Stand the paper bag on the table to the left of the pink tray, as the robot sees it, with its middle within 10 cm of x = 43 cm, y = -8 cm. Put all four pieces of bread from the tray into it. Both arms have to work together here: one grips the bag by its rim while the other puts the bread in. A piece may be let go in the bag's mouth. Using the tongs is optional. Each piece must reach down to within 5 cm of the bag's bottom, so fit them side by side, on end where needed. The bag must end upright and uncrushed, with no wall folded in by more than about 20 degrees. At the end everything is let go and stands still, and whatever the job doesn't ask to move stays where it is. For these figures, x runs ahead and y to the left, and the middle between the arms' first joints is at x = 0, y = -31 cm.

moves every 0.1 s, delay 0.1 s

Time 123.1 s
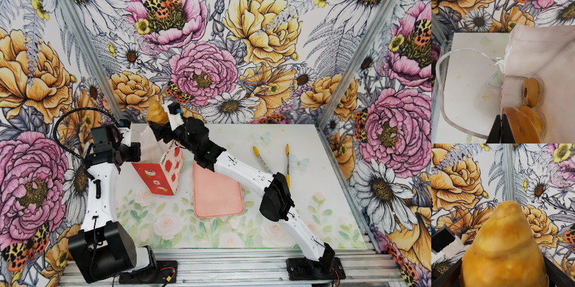C550 R447634397422484561561507579078 L425663384513567573599491491002

R482490487515492508500
R485488486514492508500
R487488486513493508500
R490489485511493507500
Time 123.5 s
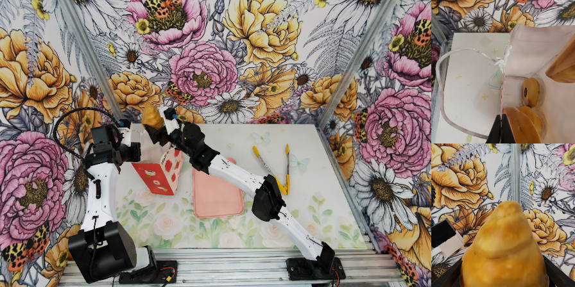C550 R443637397421478557558503581078 L425663384513567573599491491002

R492490485510494506500
R494491486509494505500
R494496487508495505500
R493500487507495504500
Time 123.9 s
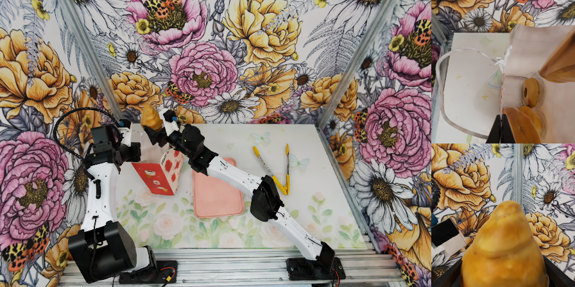C550 R442638397421474556557502582078 L425663384513567573599491491002

R494497488507495504500
R494491487507495504500
R495487487507495504500
R495488487507495504500
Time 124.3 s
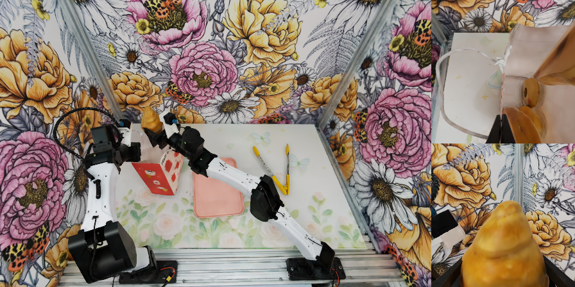C550 R442640397421474556557501582078 L425663384513567573599491491002

R495489487506495504500
R495489487506495504500
R495491489505496503500
R496495492504497502500
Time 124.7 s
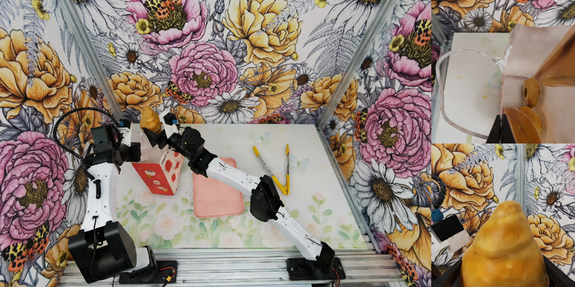C550 R441638395420471553555500583078 L425663384513567573599491491002

R498498496
hold
R501498502
R501499502
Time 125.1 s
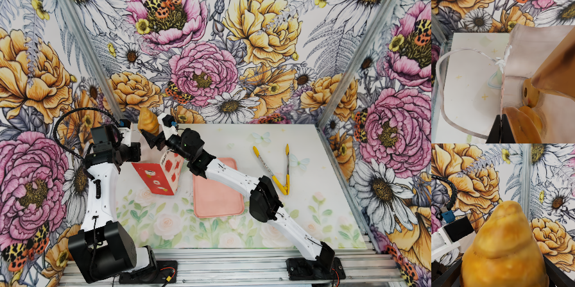C550 R440637393419468550553498585078 L425663384513567573599491491002

R501500502
R501502503
R501502503
R501502502
R501502502
R501502502
R501502502
R500502501
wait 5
R500501501499500499515
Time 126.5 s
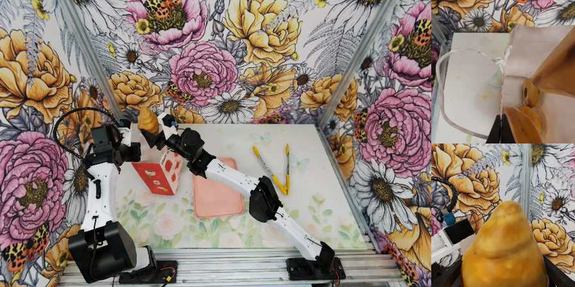C550 R440637393419468550553498585078 L425663384513567573599491491002

R500501500500500499515
R500500500500500500510
hold
hold
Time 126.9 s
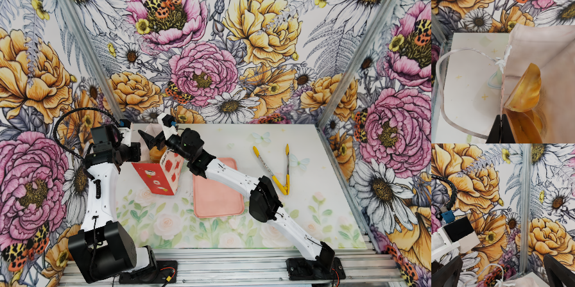C550 R440638393419468550553498585092 L425663384513567573599491491002

hold
L500498500
L500498500
R508495496 L500498500
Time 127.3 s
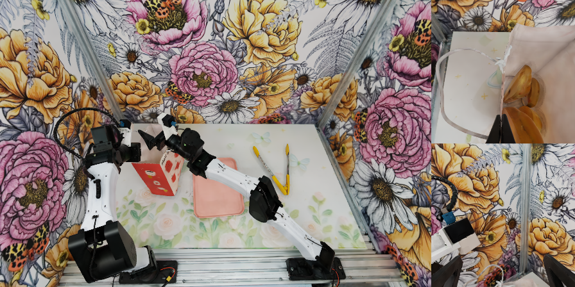C550 R440638393419468550553498585092 L425664384513567573599490491002

R516491492499499500500
R528483484
R540459475502499504500 L500498500
R541453476504499506500 L499497501
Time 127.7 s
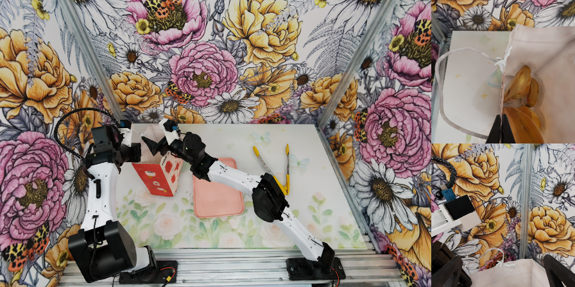C550 R444645390417479551553499585092 L425664384513568572599491491002

R543451475505499509500 L499497501
R544456475506499510500 L499497500
R544467474505500508500 L500498500
R541470475505500508500
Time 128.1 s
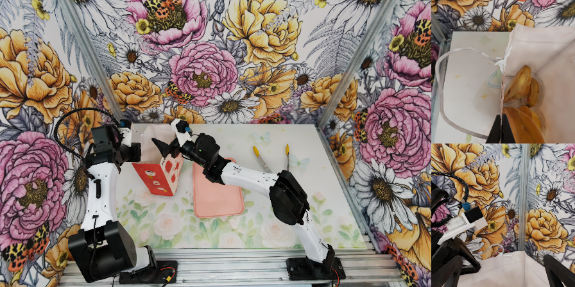C550 R455640384417477551553499585092 L425664384513567573599491491002

R537470477505500508500
R533469480505500508500
R529471483505500508500
R521473488505500507500
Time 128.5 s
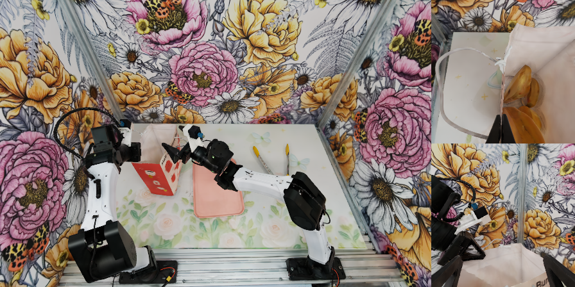C550 R464638378418475551553499585092 L425664384513567573599491491002

R518476490504500506500 L500499501
R517478491503500505500 L500499502499500500500
R517480491503500505500 L500499504
R517478491503500505500 L499499505498500500500
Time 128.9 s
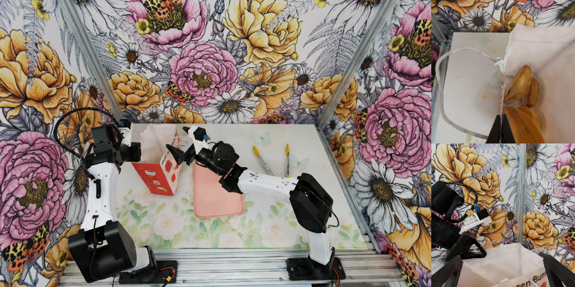C550 R468637376418474551553498585092 L425663384513567573599491491002

R516477492504500506500 L499502504497500500500
R513478493503500505500 L500509505495500499500
R510479495503500505500 L500515505493500499500
R508480496503500505500 L501517505492500499500
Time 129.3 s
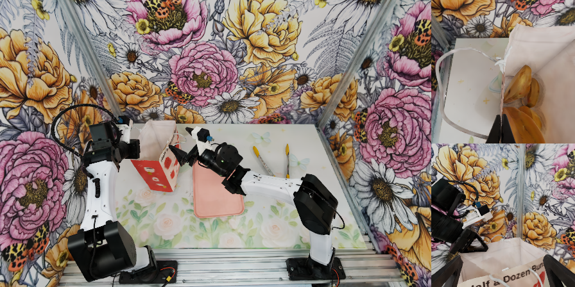C550 R470637374418473551553498585092 L425660386512565575599492491002

R508481496503500504500 L500515503493500499500
R508481496503500504500 L500512501494500499500
R508482496503500504500 L499511500495499500500
R507483496502500504500 L499510500495499500500
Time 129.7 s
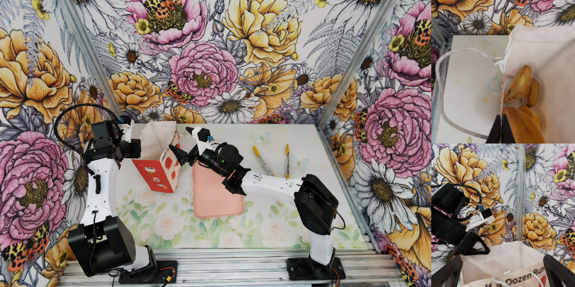C550 R471635374419471551553498585092 L425662387513567573599491490002

R505488498502500503500 L499511500495499500500
R502495499 L499510500496499500500
L499508499497499500500
R499504501 L499504499
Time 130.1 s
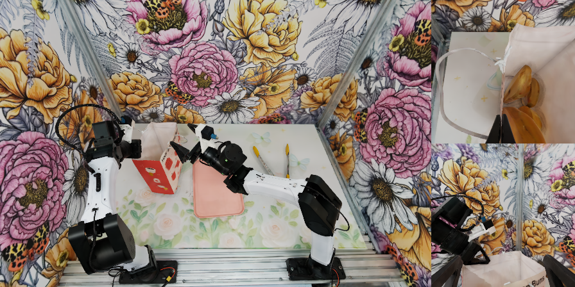C550 R472631373420467550554498584092 L425664387514569571599490491002

R498504501 L499502499
R498504501
R498504501
R499503501
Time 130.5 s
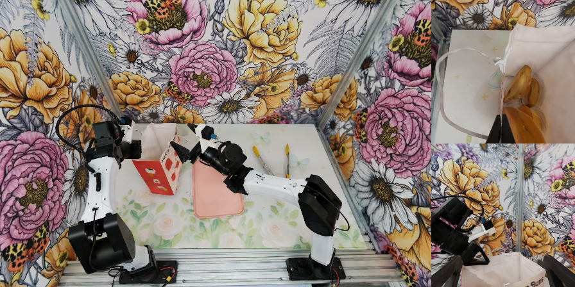C550 R472631373420467550554498584092 L425664387513570570599490492002

R499503501
R499504501
R499503501
R499503501
R499503501
R499503501
R499503501
R499503500
R499503500
R499503500
R499503501
R499502500
R499502500
R499502500 L500501500500500500534
L500501500500500500534
L500501500500501500520
hold
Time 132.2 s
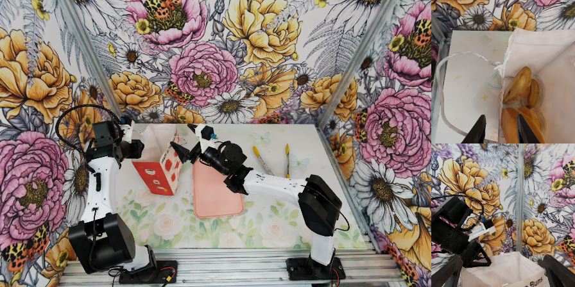C550 R472631373420468550553498585092 L425664387513569571599490492035

L500502499
L501502499
L501502499
L500502499
L499495493
L498488487
L497473476
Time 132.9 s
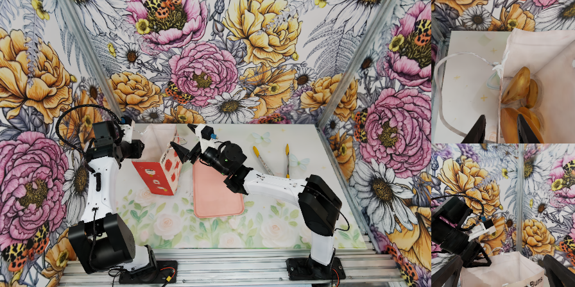C550 R472631373420468550553498585092 L425664386514570570599489491035

L494457467
L494446461
L498445457
L502459461
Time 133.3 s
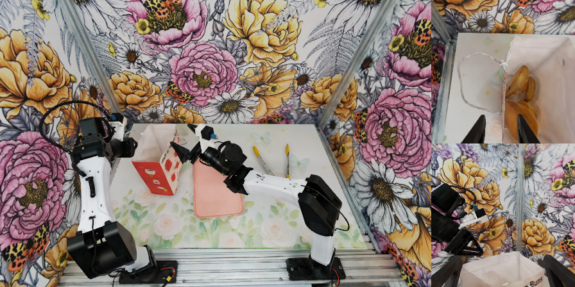C550 R472631373420468550553498585092 L421649379512568573599491492035

L504474467497502499500
L506490476495502499500
L506498484496502499500
L505500489497501499500
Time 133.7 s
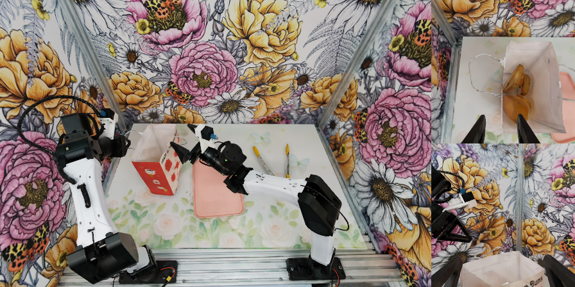C550 R472631373420468550553498585092 L421643373513568572599490492035

L503498492
L502497493
L502496494
L501496495
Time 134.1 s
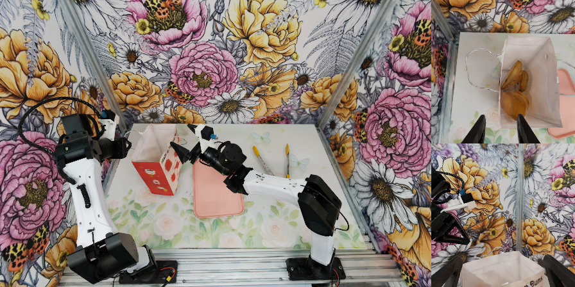C550 R472631373420468550553498585092 L422644372514570570599489491035

L501496497
L501496497
L501496498
L500497499
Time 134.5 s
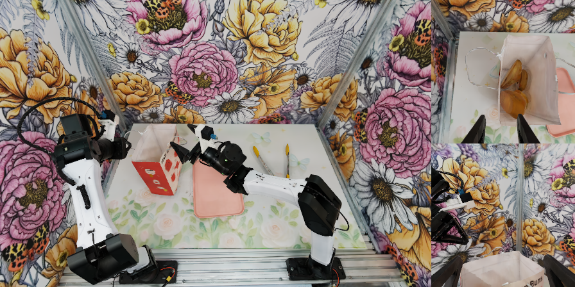C550 R472631373420468550553498585092 L422643370514570570599489491035

hold
hold
hold
hold
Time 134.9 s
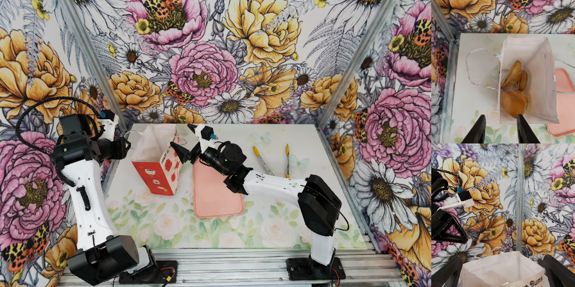C550 R472631373420468550553498585092 L422642370514570570599490491035

hold
hold
hold
hold
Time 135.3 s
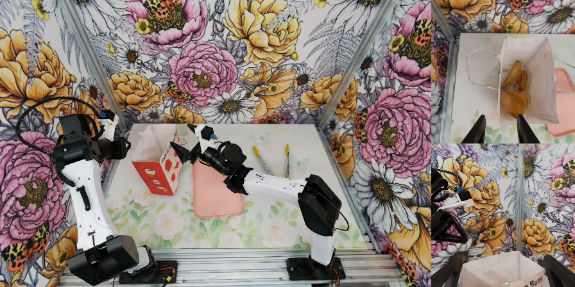C550 R472631373420468550553498585092 L422642370514570570599490491035

hold
hold
hold
hold
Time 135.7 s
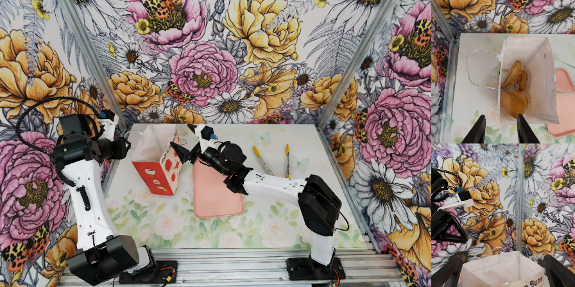C550 R472631373420468550553498585092 L422642370514570570599490491035

hold
hold
hold
hold
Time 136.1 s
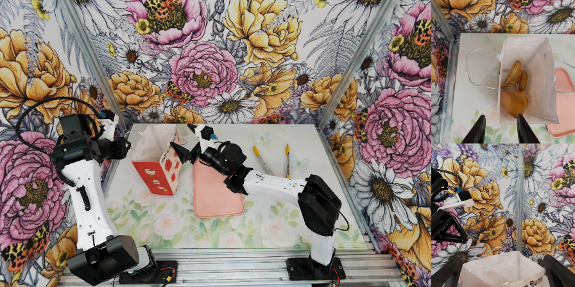C550 R472631373420468550553498585092 L422642370514570570599490491035

done
